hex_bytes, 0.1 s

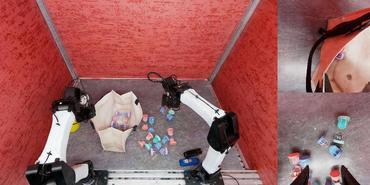R 200 726 502, 2 94 35, 99 3 -13, 54. L -236 682 397, 24 88 41, 92 -34 20, 2. Camera 888, 2 77 63, 100 -2 0

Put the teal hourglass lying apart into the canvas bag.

8128558977D37DF85368B800800800800800800FFF
